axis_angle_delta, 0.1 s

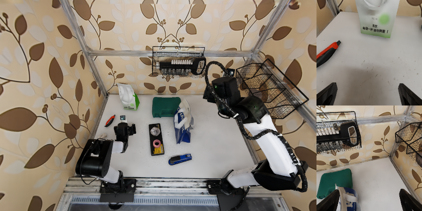R 333 -207 457, 88 -23 -41, -26 -97 0, 89. L 367 311 73, 85 14 -51, 16 -99 -2, 94. Camera -117 71 888, 64 1 -77, 1 -100 -1

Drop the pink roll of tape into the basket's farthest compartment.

right position: -3.0 7.0 -2.4; rotation: -0.25 0.83 0.50 5.9; gripper: 9.0
left position: 0.0 0.0 0.0
